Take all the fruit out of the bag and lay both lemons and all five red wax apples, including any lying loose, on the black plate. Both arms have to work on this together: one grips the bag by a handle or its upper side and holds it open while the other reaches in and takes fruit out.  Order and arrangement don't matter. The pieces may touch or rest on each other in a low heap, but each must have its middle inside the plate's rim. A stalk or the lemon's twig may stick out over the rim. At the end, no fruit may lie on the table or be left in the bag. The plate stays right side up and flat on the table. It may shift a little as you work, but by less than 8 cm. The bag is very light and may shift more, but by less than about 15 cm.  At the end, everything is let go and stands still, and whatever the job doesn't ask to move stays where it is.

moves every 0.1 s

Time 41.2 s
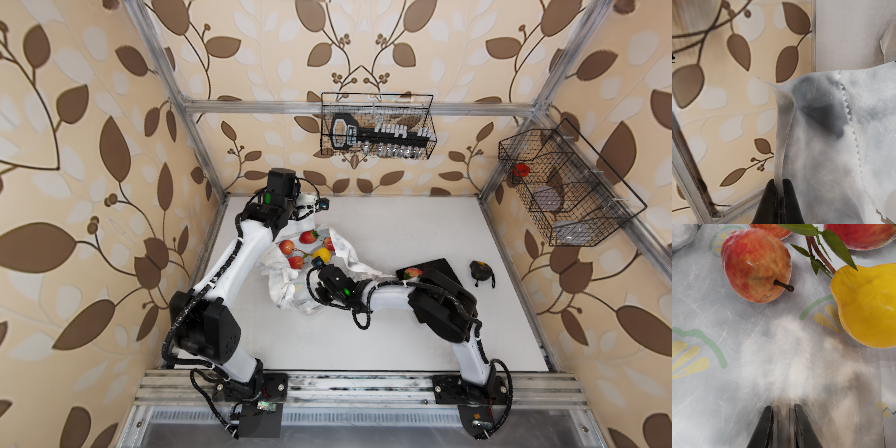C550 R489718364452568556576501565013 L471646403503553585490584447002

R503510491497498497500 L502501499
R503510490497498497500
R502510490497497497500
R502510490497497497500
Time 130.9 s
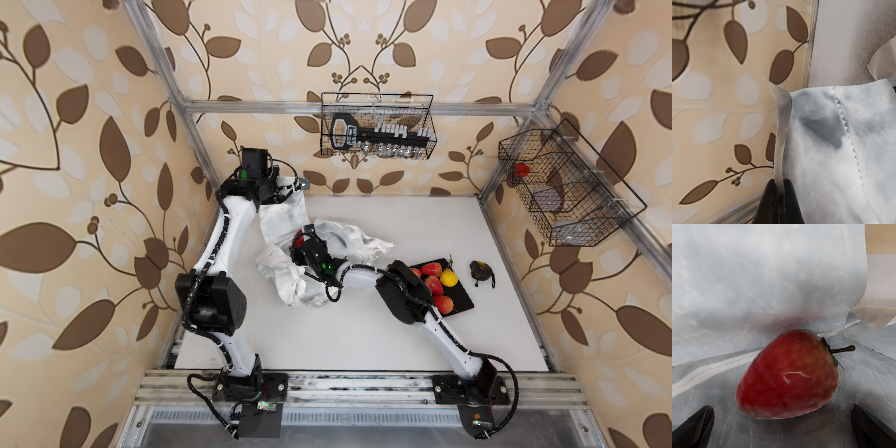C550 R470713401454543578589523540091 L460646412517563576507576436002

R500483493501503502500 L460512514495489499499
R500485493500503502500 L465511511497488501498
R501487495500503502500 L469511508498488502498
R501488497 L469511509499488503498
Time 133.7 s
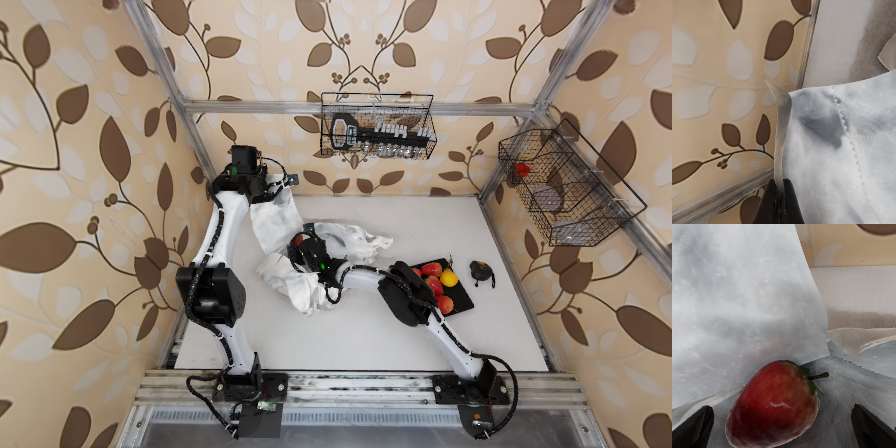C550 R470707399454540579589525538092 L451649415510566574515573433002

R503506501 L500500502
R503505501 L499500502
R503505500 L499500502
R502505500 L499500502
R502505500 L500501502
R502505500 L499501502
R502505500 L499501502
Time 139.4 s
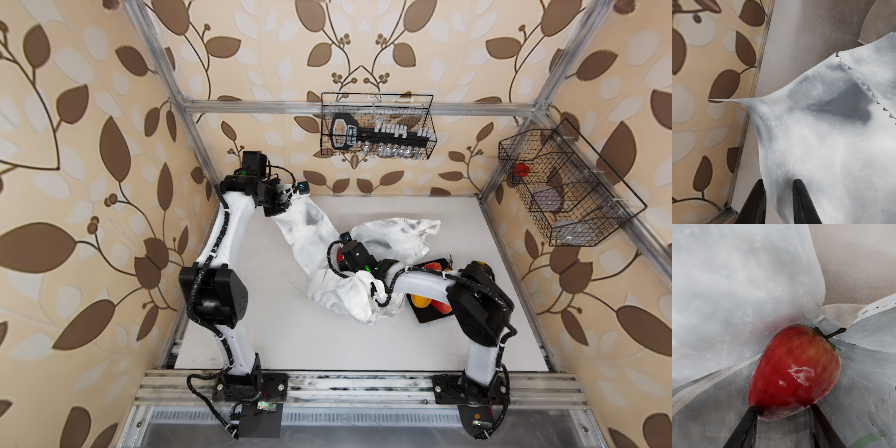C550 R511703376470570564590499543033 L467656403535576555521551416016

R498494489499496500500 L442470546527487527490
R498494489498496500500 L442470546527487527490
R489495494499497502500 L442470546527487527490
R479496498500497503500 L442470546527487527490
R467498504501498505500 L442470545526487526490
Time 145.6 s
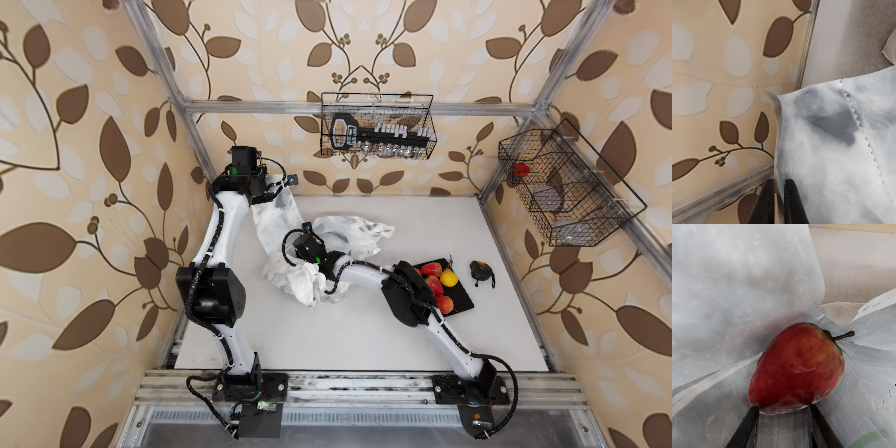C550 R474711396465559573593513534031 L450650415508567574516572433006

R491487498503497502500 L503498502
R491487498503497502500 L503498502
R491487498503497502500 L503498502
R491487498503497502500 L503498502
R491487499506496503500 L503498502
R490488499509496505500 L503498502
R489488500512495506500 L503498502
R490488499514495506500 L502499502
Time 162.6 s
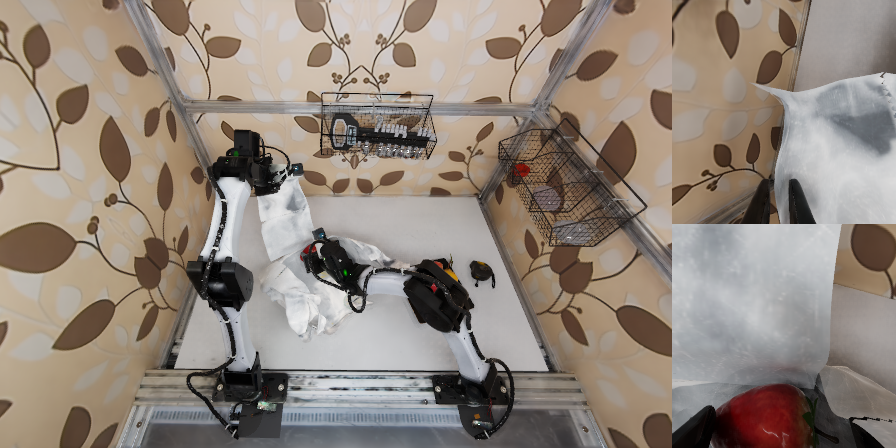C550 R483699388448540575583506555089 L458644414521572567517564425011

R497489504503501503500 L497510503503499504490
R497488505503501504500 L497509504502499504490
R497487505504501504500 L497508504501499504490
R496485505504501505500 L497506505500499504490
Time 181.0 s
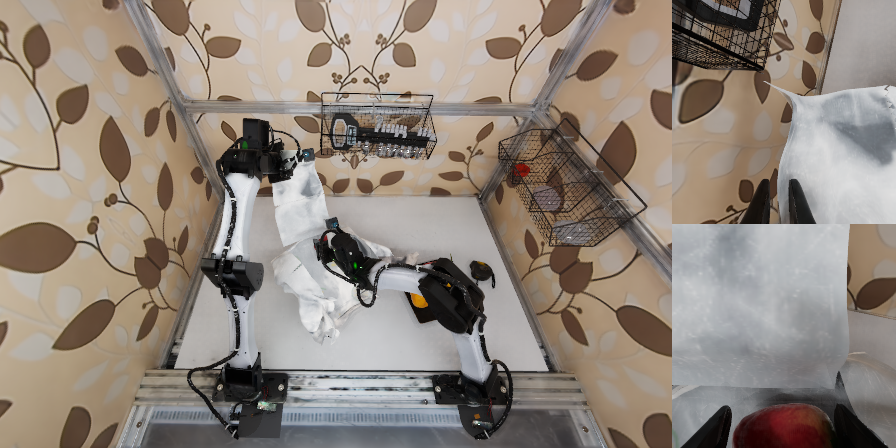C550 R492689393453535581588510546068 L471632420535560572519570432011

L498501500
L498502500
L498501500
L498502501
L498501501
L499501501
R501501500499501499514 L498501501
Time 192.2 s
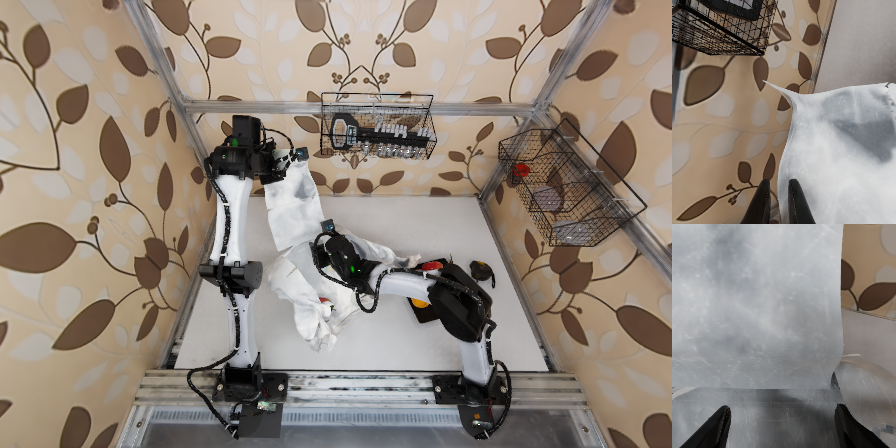C550 R490684386454537581588508546072 L466628414532563571521568430011

R504497501499502505507 L501493499505504500490
R504498501499502505500 L501495499505503499490
R506501501496504509500 L500496499504504499490
R506504500494506513500 L499498499504504499490
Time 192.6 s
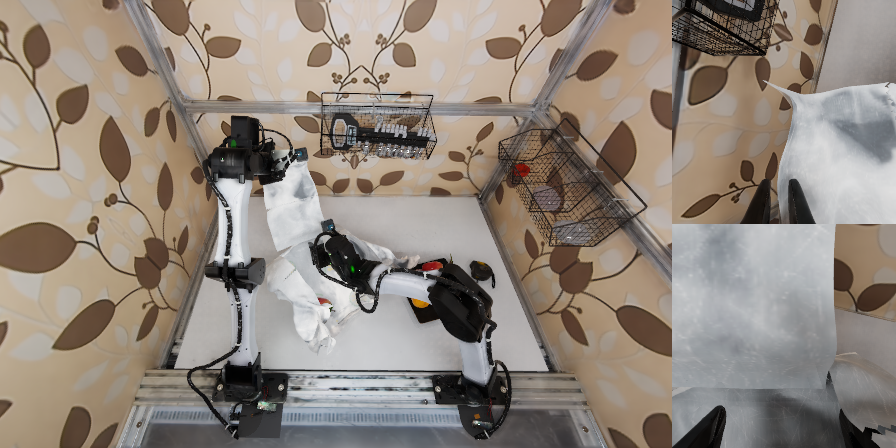C550 R490684386454536581588508546076 L466628413531562572520569431011

R506506500491507518500 L497499499503504499490
R506506500489509522500 L496497498503504499490
R507506501488510524500 L496495499505504499490
R509505504487512527500 L495492500504504499490
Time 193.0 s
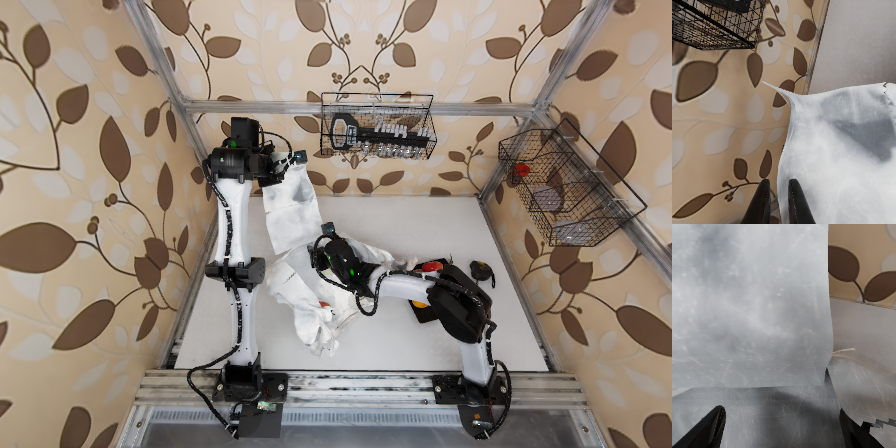C550 R489686384453538580588513546076 L465630412531565570520567429011

R511502507488513526500 L496490502505504499490
R512500510490513524500 L497488503506504498490
R513498512492513522500 L497486504507504498490
R514497513492513521500 L497486504507503498490
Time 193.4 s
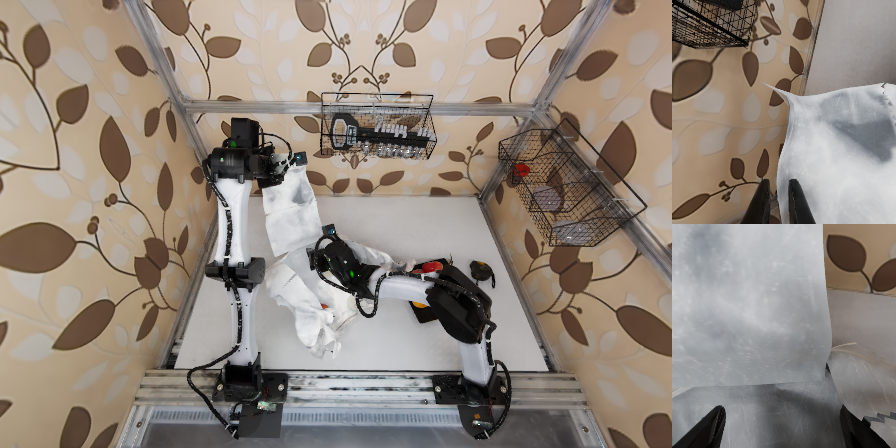C550 R488687382451539578587519546076 L465631411531566568519566427011

R514496513493513520500 L497486505507503498490
R514496513493513520500 L497485505507503498490
R514496513493513520500 L497486505507503498490
R514496514493513520500 L497486505507503498490
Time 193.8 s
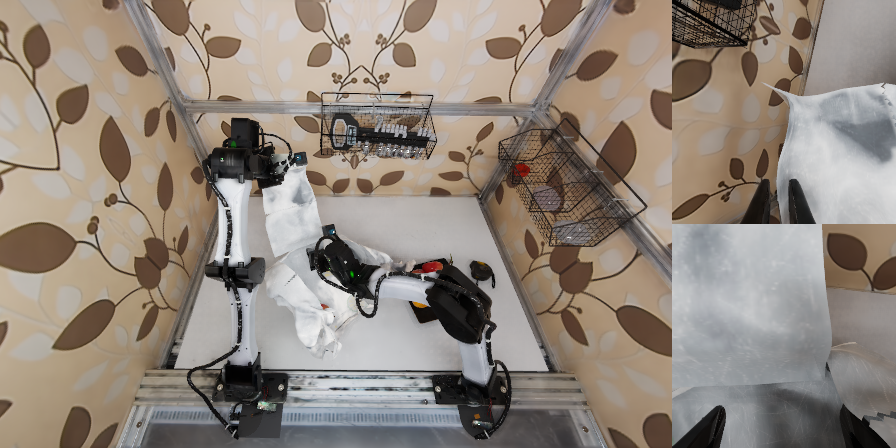C550 R488687382450539578587520545076 L465631411531566568519566427011

R514495514493513520500 L497485505507503498490
R514495514494513519500 L497485505507503498490
R514495514494513519500 L497485505507503498490
R514494515494513519500 L497483504508503498490
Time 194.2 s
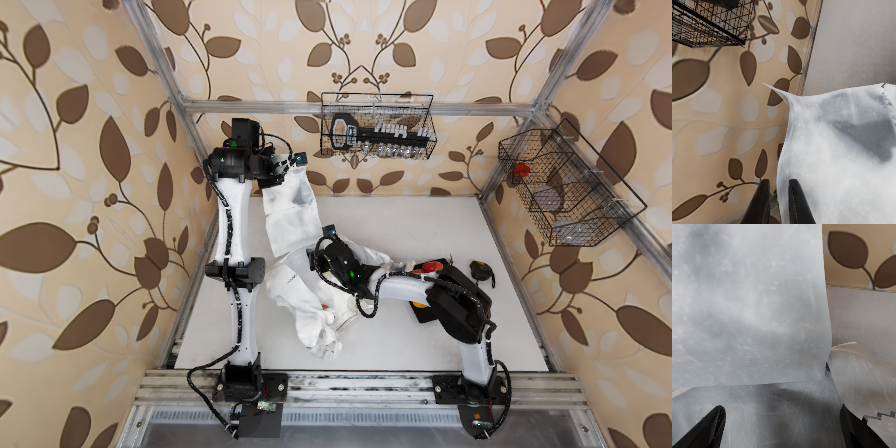C550 R488688381450539577587520546076 L465631411531567568519565427011

R514494515494513519500 L497483504508503498490
R500500500500500500500 L500500500500500500490
hold
hold
R502500502
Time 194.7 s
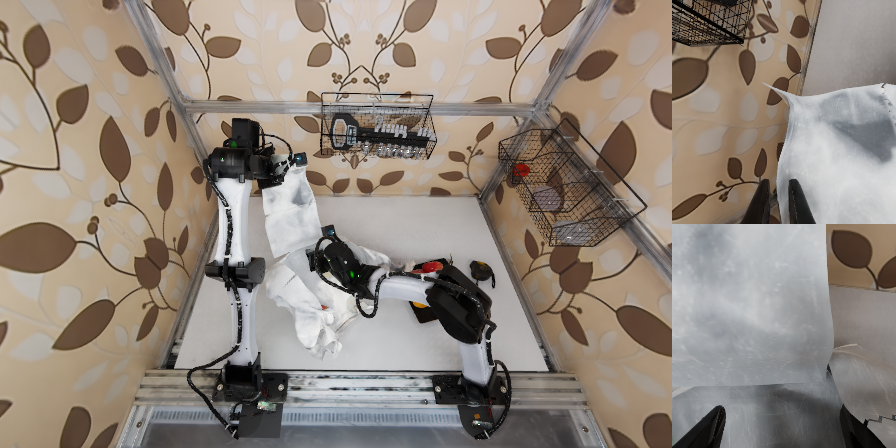C550 R487688381449539576586520547076 L465632411530567567519565426011

R503500502
R503500503
R503500503 L500498501
R503498504 L501495503
R503497504 L501493505
R503496505 L501489504
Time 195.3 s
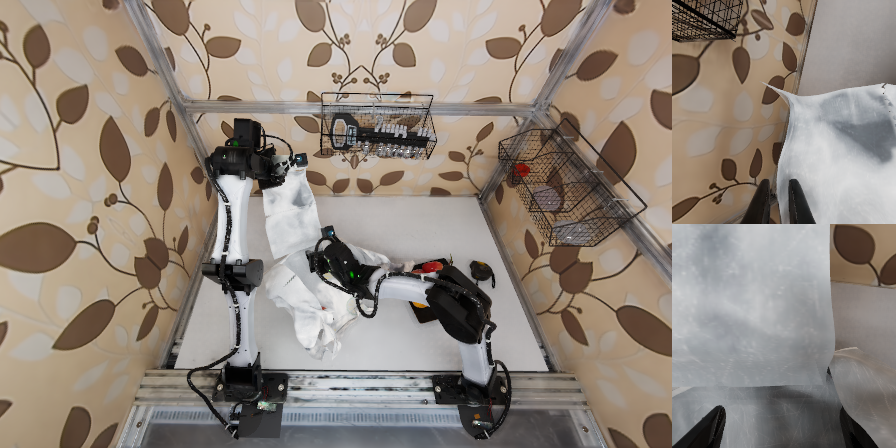C550 R487689380449541576586520547076 L465634412530569565519563425011

R503494506501503502500 L500484502504500499490
R503494506501503502500 L501484501504501500490
R503493506501503502500 L500484501504501500490
R503493506501503502500 L500484501504501500490
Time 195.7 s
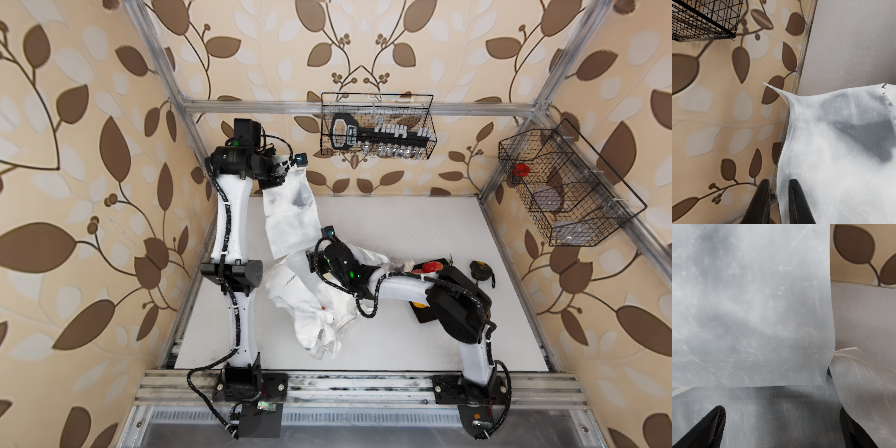C550 R487689380449541576586520547076 L465634412530569565519563424011

R499503509501503502500 L496493505504501500490
R494513512501503502500 L492502509504501500490
R490522517501503502500 L488513512504501500490
R486531521501503502500 L484522515505501500490
R485534523502503503500 L484521515507501500490
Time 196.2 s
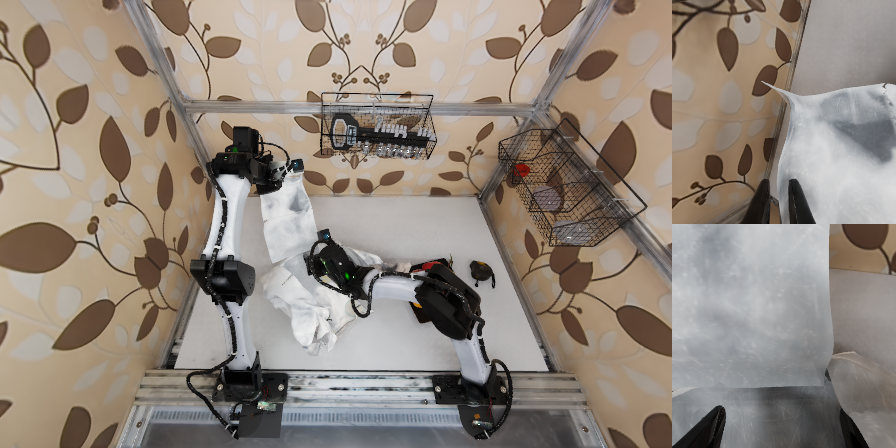C550 R484697381449544574586519548076 L460643414528572563521560423011

R486527528504504505500 L489513516509503500490
R489526529504505505500 L491513518509504499490
R489527529504505504500 L491515517508504499490
R490523527504504505500 L491511515507504499490
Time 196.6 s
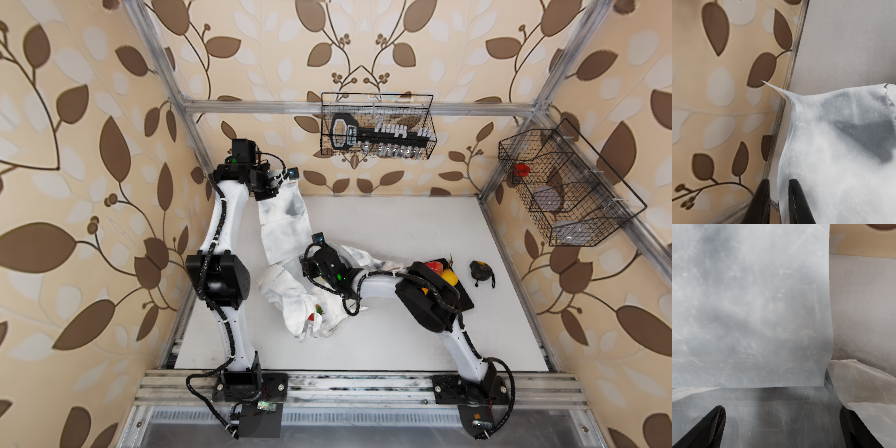C550 R479706386449544574586519548076 L456653419528571565521561424011

R491520526504504505500 L492508514507504499490
R492519523503504505500 L494507512506504499490
R492523520502503506500 L495512511504504500490
R493526517500502506500 L495517510502504500490
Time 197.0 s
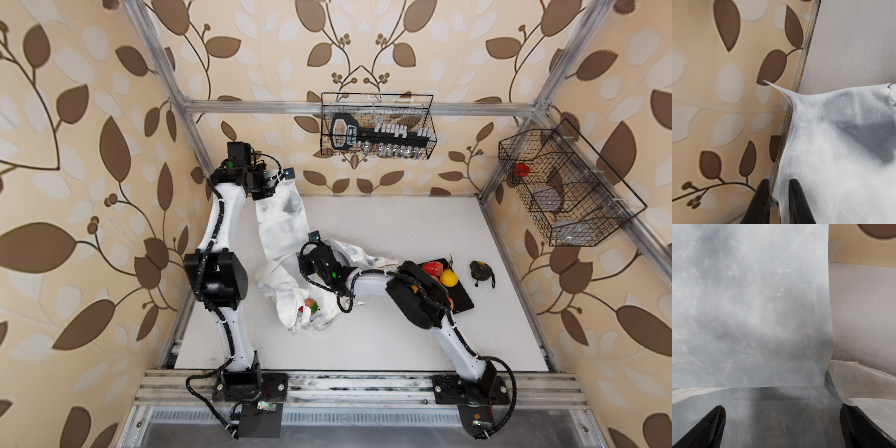C550 R477708391451541577587516546076 L453654422529567568522565427011

R493529514499502506500 L496522509501504500490
R495528510498501506500 L497522507500504500490
R497527505496500506500 L499522504498504501490
R498526502495500507500 L501521502497504501490
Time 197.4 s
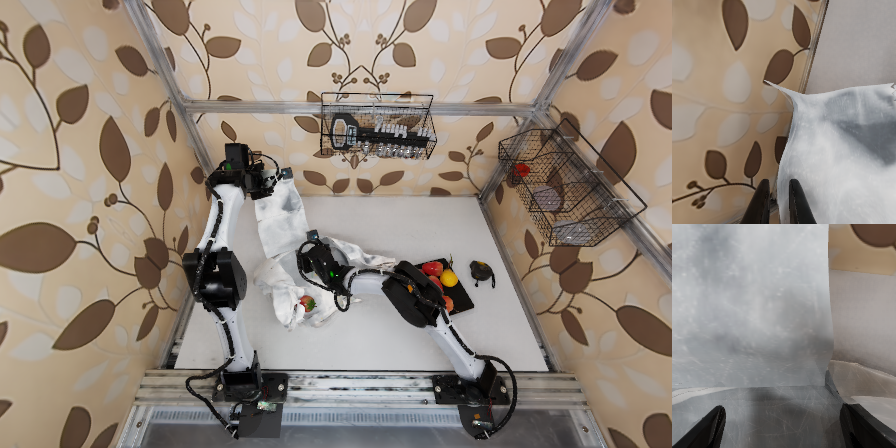C550 R476709394453539579588514545076 L452654424529564571523567430012

R498526502495499507500 L501521502497504502490
R498526502495499507500 L501521502497504502490
R498526502495499507500 L501521502497504502490
R498525500494499506500 L501521501496504502490
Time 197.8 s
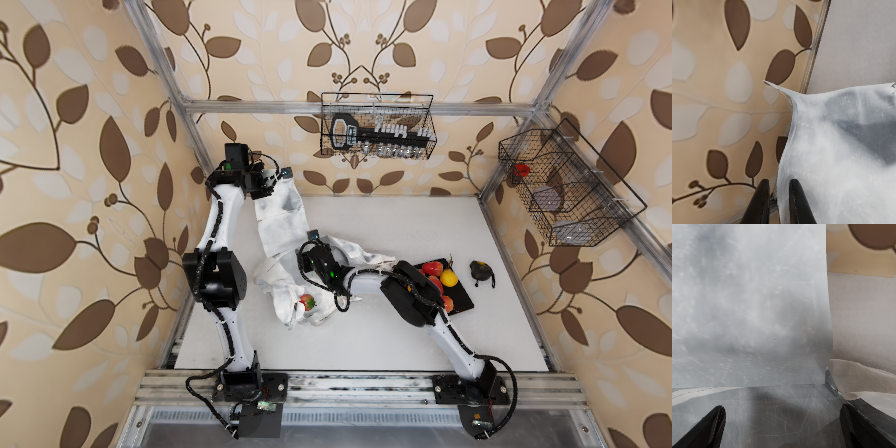C550 R475710396452536580588515545076 L452654424529564572523568430012

R499524497493499505500 L502522500496504502490
R499522495493499503500 L502523500496505502490
R500521494493499502500 L502523500495505502490
R500519493493498500500 L502524500495505502490
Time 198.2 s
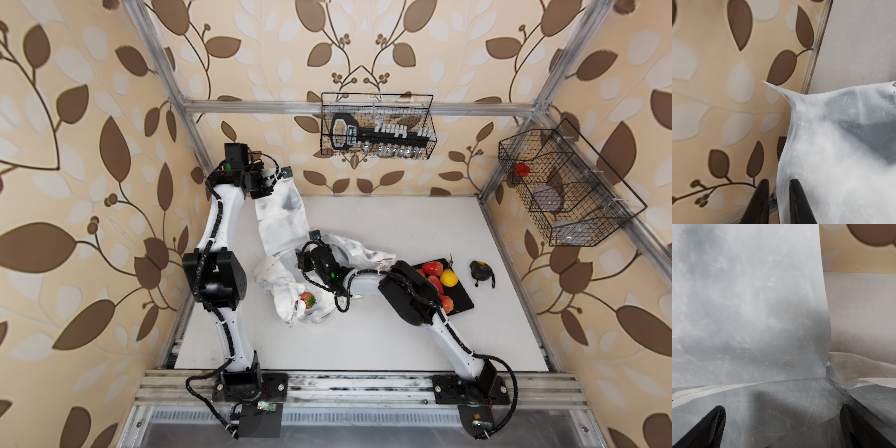C550 R475711397451534581587519545076 L452653424529563572523568431012

R500518493494498498500 L502524500495505502490
R500517493495498497500 L502524500495505502490
R501516493495498496500 L502524500495505502490
R501515493496498496500 L502524500495505502490
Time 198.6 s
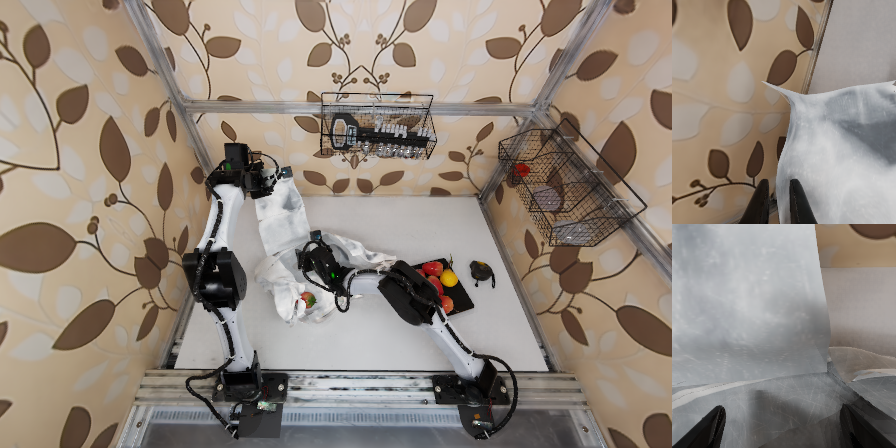C550 R475712396451534580587523544076 L452653424529563572524568431012

R501514493497498495500 L502524500495505502490
R501514494497498495500 L502524500495505502490
R501514494497497495500 L502524500495505502490
R501514494497497495500 L502524500495505502490
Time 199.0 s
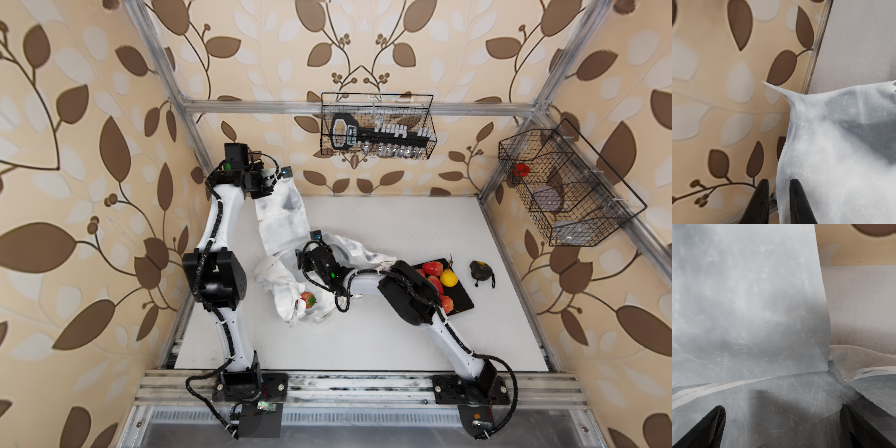C550 R475712396450534580587524544076 L452653424529563572524568431012

R501513494498498494500 L502524500495505502490
R502513494498498494500 L502524500495505502490
R502512495498499494500 L502524500495505502490
R502512495498499494500 L502524500495505502490
R502512495498499494500 L502524500495505502490
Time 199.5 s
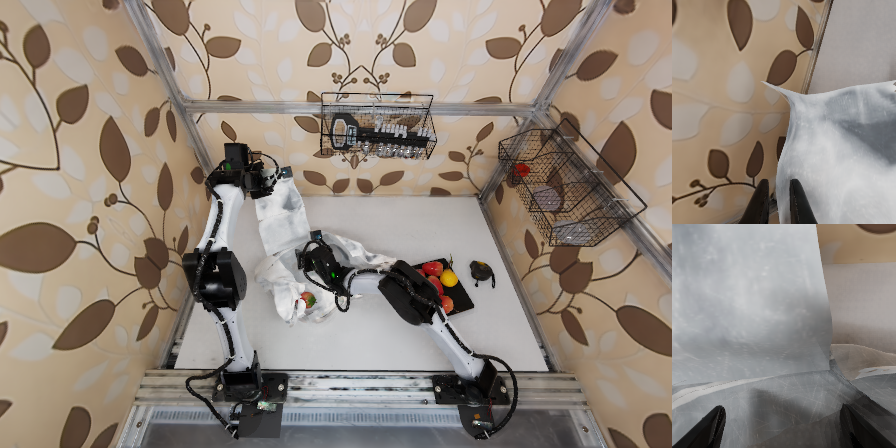C550 R475712396450535579586525544076 L452653424529563572524568431013

R502512495499499494500 L502524500495505502490
R502512495499499494500 L502524500495505502490
R502512495499499494500 L502524500495505502490
R503512495499499494500 L502524500495505502490
R502512495499499494500 L502524500495505502490
R503512495499499494500 L502524500495505502490
R502512495499499493500 L502524500496505502490
R500500500500500500500 L500500500500500500490
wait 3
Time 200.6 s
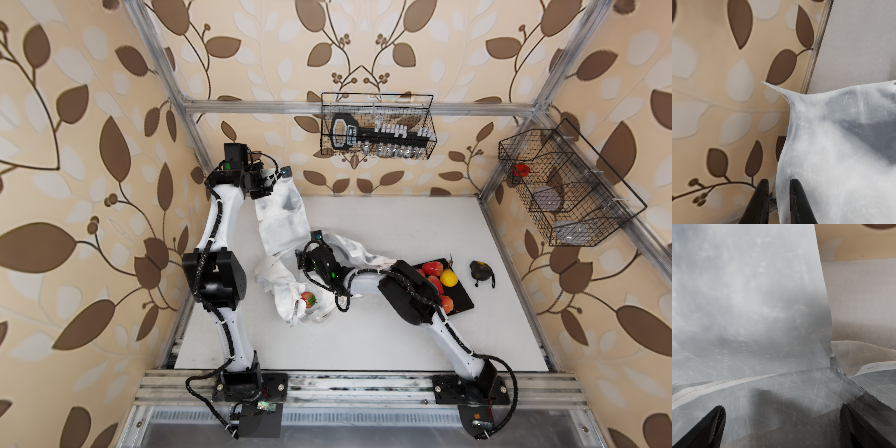C550 R474712396449535579586527544076 L451653424529563572525568430013

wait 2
R500500499499501502500
R499501498497503505500
R498502497495504509500
R497502496493506512500
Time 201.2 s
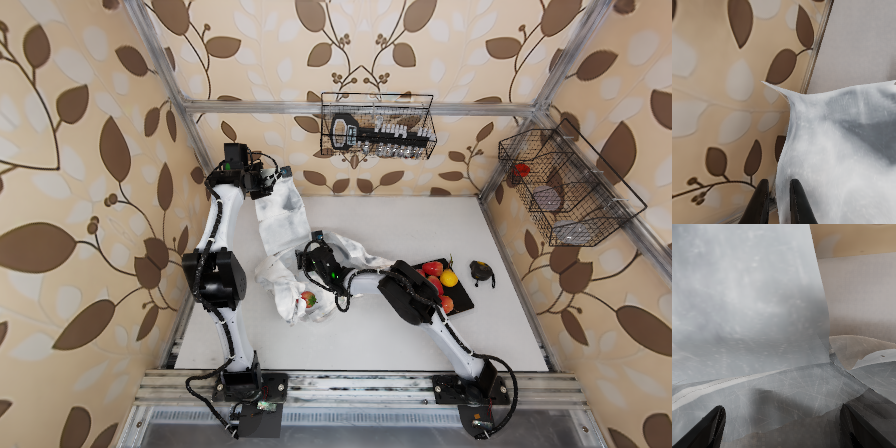C550 R474713396449536578586529542076 L451653424529563572525567430013

R496502495492507514500
R495502494491508516500
R495501495491507516495
R495501495491507515495
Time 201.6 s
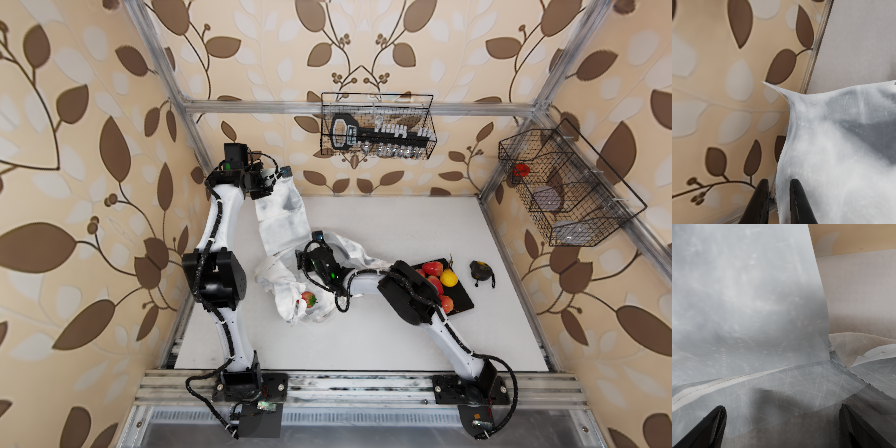C550 R474713396449536578586531541074 L451653424529564572526567430013

R495501495492507515492
R495501496492507514492
R495501496492506514492
R495500496493506514495
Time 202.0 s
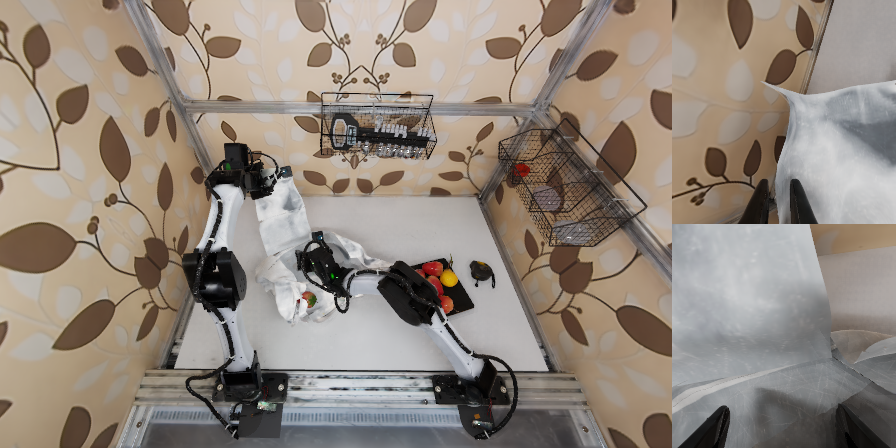C550 R474713395450536579586532540070 L451653424529564572526567430013

R495500496493506514495
R495500496493506514506
R494500496493506514500
R494500496493506514500
R494500496493506514500
R494500496493506514500
R495500496493506514500
R494500496493506513500
R494500496493506513500
R494500496493506513500
R494500496493506514500
R494500496493506513500
R495500496493506513500
R495500496493506513500
R495500496493506513500
R494500496493506513500
R494500496493506513500
R498500498498502504522
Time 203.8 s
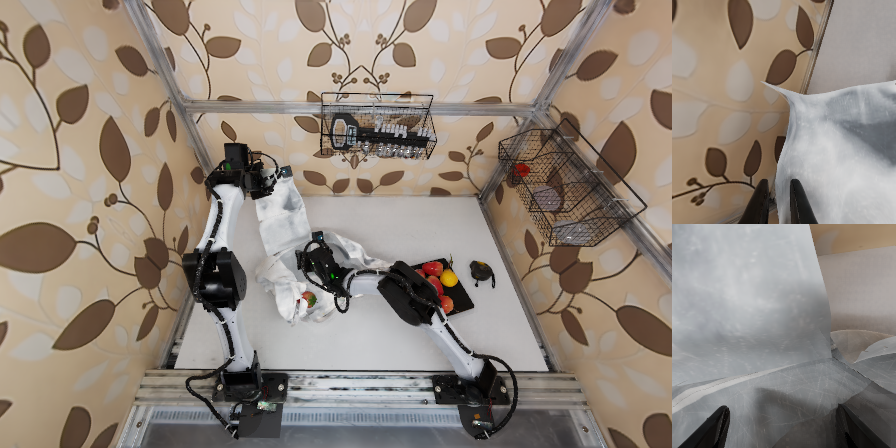C550 R474713395450536579586532540072 L451653424529563572526567430013

R501500500504498494522 L500502501
R503501501509494487518 L502504501
R501501498513491481505 L505507501
R503499500517488474500 L506508501500503502490
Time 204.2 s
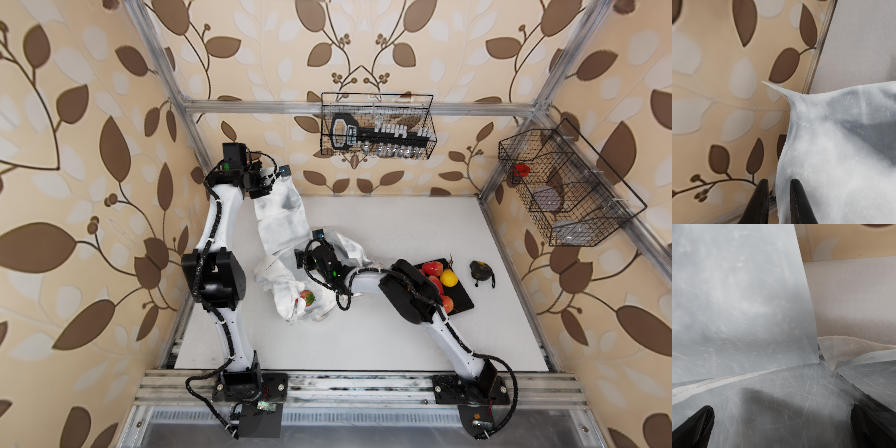C550 R475712397448535578585527545091 L450653425528563572526568431013

R505497502521487468500 L507509502500503502490
R507496504523487463500 L507508502500503502490
R510494506524488461500 L508506502500503501490
R512495506523490460500 L508504502500503501490
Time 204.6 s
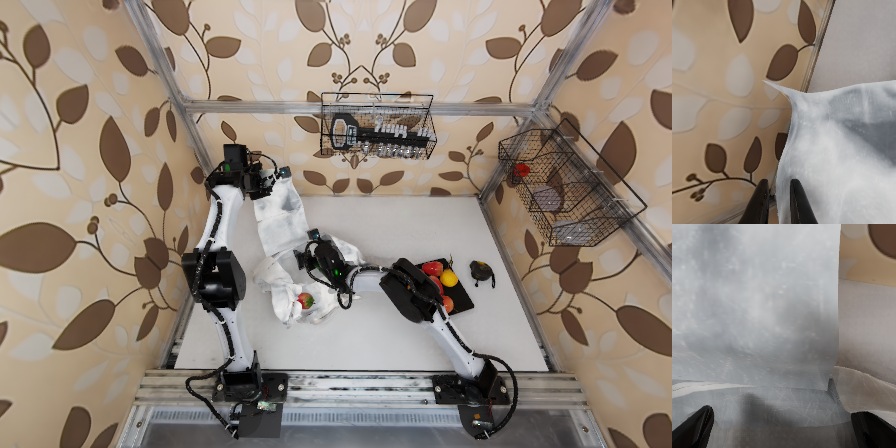C550 R474711398444532576582513555092 L450654425527564572526567431013

R512493507526489456500 L509504502501503501490
R512493506527489453500 L509504502501504501490
R511492505527489453500 L509505503501504502490
R510494502524490456500 L509505503501505502490
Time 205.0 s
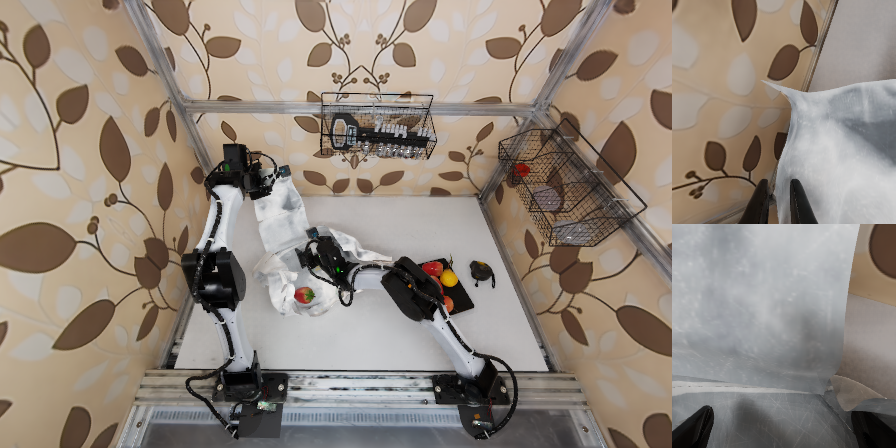C550 R476710400444532577581501559092 L450654424527563573529567431013

R508495500523491458500 L509506502501505503490
R506495497521491459500 L509506502501506503490
R506495497521491460500 L509506502501506503490
R506496497521491460500 L509506502501506503490
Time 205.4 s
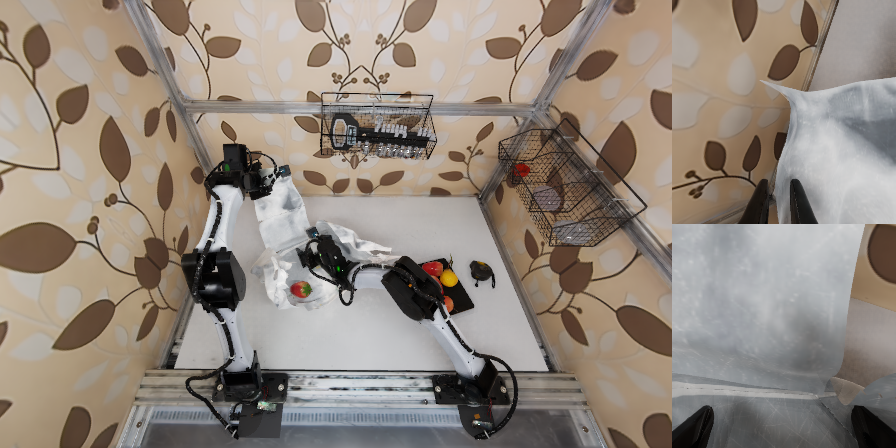C550 R476710401444532577581499559092 L450654424527563573529566431013

R506496497521491461500 L509506502501506503490
R506496497521491461500 L509506502501506503490
R506495496520491461500 L509506502501506503490
R506496496520492461500 L509506502501506503490
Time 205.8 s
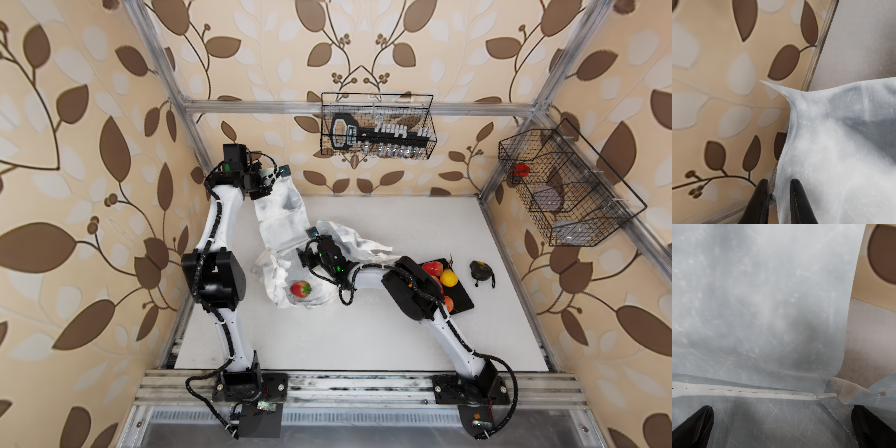C550 R476710401444532577580498559092 L450654424527563573529566431013

R505495496520492461500 L509506502501506503490
R505496496520492461500 L509506502501506503490
R505496496520492461500 L509506502501506503490
R506496496520492461500 L509506502501506503490
R505494497524489456500 L509506502501506503490
R506493497528487450500 L509506502501506503490
R506491498532484444500 L510506503501506503490
R505489499536482438500 L510506503501506503490
R505488499540479433500 L510506503501506503490
R505486500544477427500 L510506503501506503490
R505485500546475423500 L511506503501506503490
R505484500549474419500 L510506503501506503490
R505484500549474419500 L511506503501506503490
R505484500549474419500 L511506503501506503490
R505484500549474420500 L511506503501506503490
R505484500549474419500 L511506503501506503490
R505484500549474419500 L511506503501506503490
R505484500549474420500 L511506503501506503490
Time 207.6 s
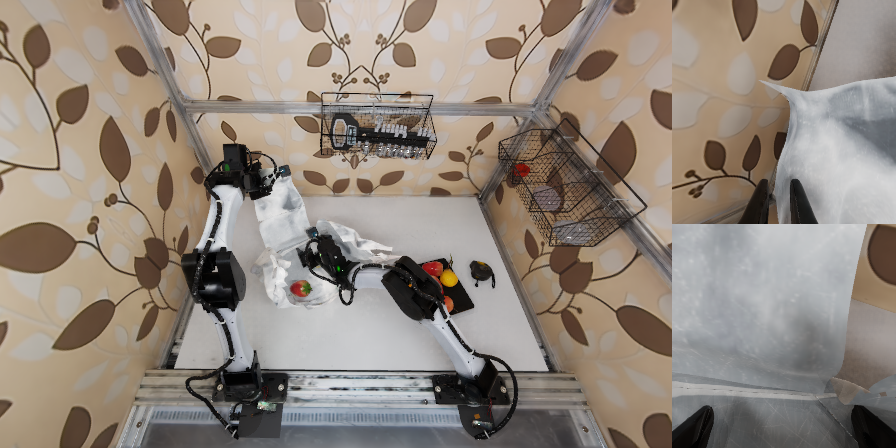C550 R476710401444532577580498559092 L450654424527563573529566431013

R505484500549474420500 L511506503501506503490
R505484500549474420500 L511506503501506503490
R505484500549474420500 L511506503501506503490
R505484500549474420500 L511506503501506503490
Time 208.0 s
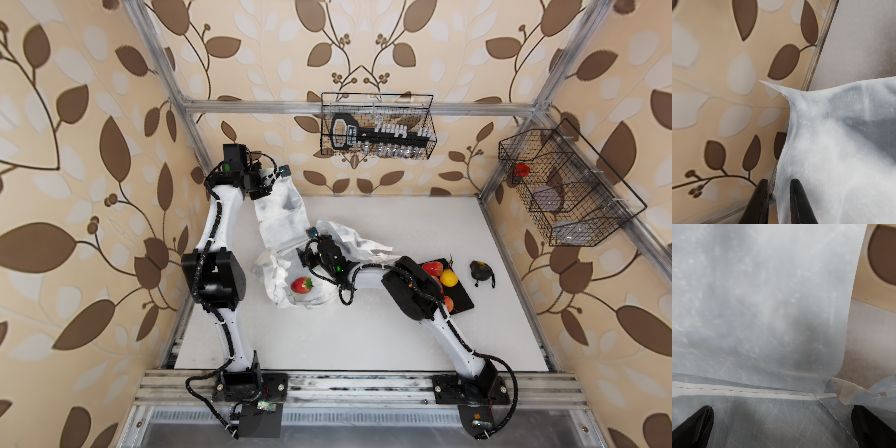C550 R476710401444532577580498559092 L450654424527563573529566431013

R505484500549474420500 L511506503501506503490
R505484500549474420500 L511506503501506503490
R505484500549474420500 L511506503501506503490
R505484500549474420500 L511506503501506503490
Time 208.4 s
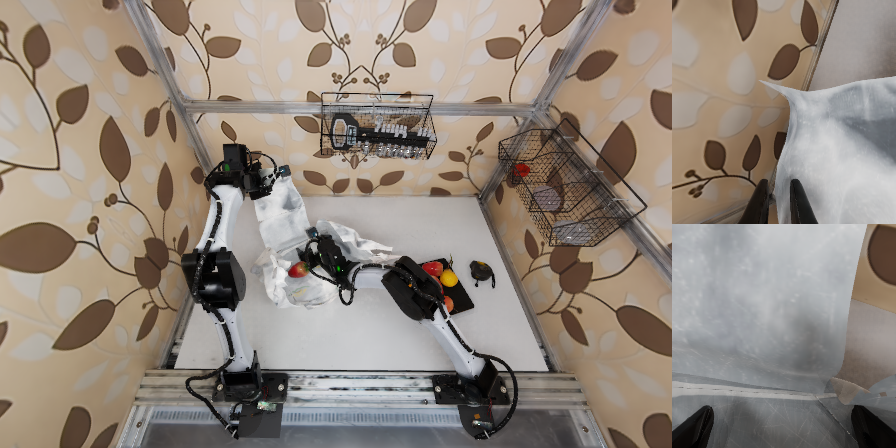C550 R476710401444532577580498560092 L450654424527563573529566431013

R505484500549474420500 L511506503501506503490
R505484500549474420500 L511506503501506503490
R505484500549474420500 L511506503501506503490
R504488500537481440500 L510506503501506503490
R503492500525487459500 L510506503501506503490
R501495500513494479500 L509506502501506503490
R500499500501500499500 L509505501501506503490
R499502497494504506481 L508506500501506503490
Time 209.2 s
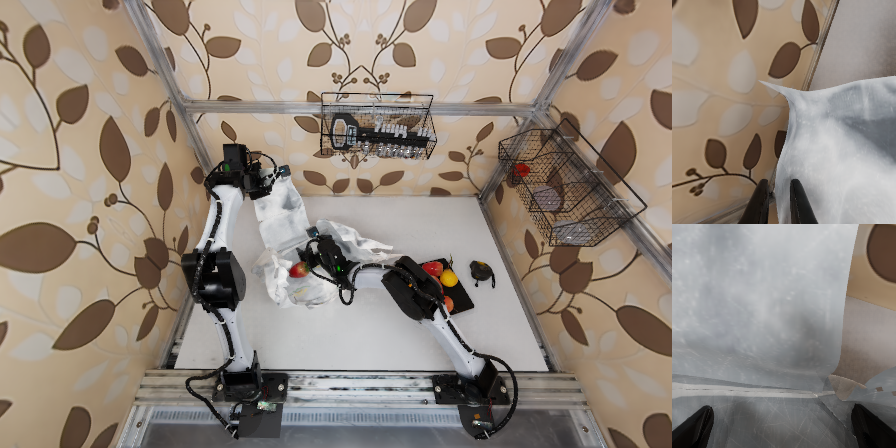C550 R476710401444532576581502559088 L449654425525563573529567432013

R498504494489507513481 L507505499501507503490
R498507491485510514489 L509505496500508501490
R500510491481513516500 L510503494500508500490
R499511489479514518500 L509503493500508499490
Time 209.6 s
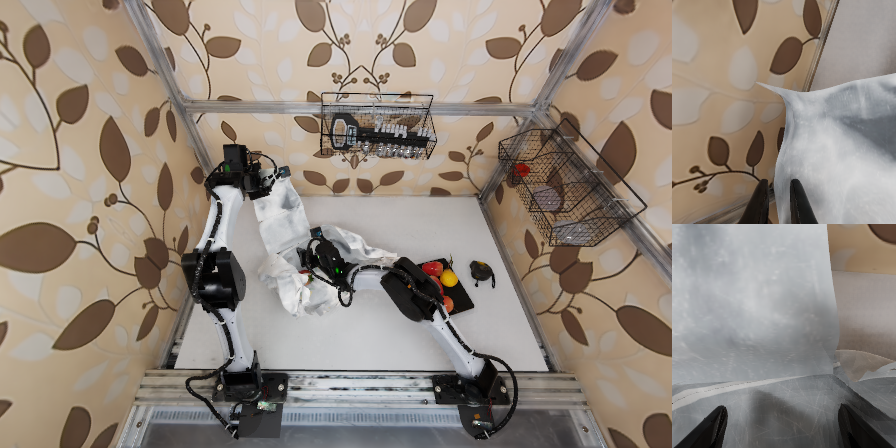C550 R475712399443534575582520553074 L448654425524563574528568432013

R497510487479513519500 L508503493500507499490
R497508488480513518500 L507503494500507499490
R496507488479513520500 L507503496500507499490
R495509487477513522500 L507503496500507499490
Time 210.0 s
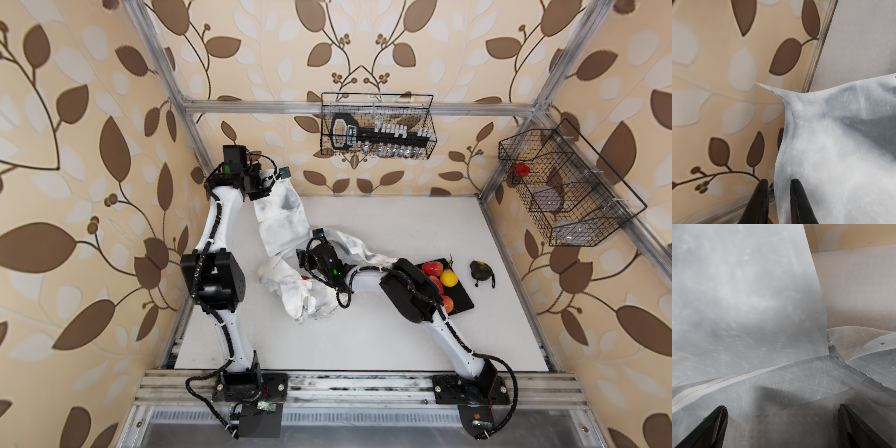C550 R475714397446538575584532544073 L449654424524563574526569432013

R495510486475514524500 L507504496499506499490
R495511486475514525500 L506504495499506499490
R495511486475515526500 L506504495499506498490
R495511487477514526500 L506504495498505498490
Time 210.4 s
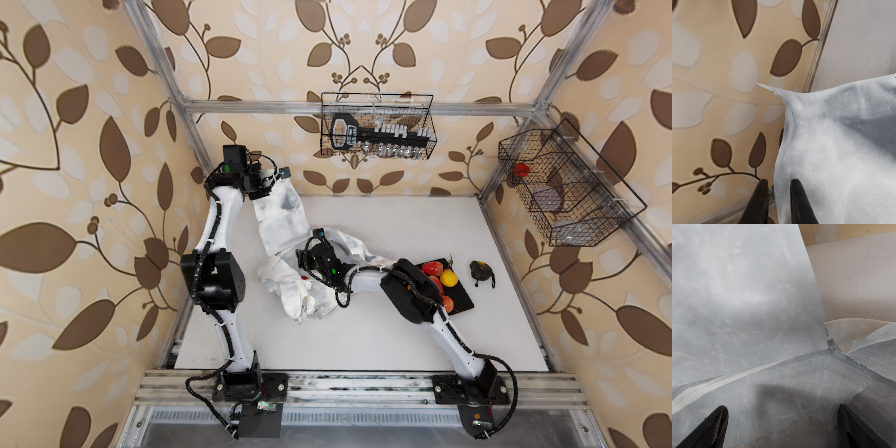C550 R474714396447541574584536541073 L449654424525563574525569433013

R495511488478514525500 L506505495498505498490
R496511488478513525500 L506506495498505498490
R496511488479513525500 L506506495498505498490
R496511489479513524500 L505506495498505498490
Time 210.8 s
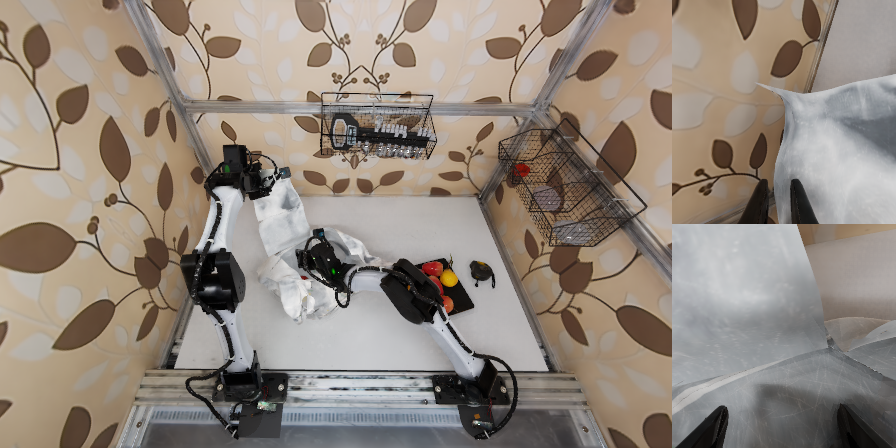C550 R474714396447541574584537540072 L449653425525562574525570433014

R496511488479513524500 L505506495498505498490
R496511489479513524500 L505506495498505498490
R496511489479513524500 L505506495498505498490
R496511489479513524500 L505507494497504498490
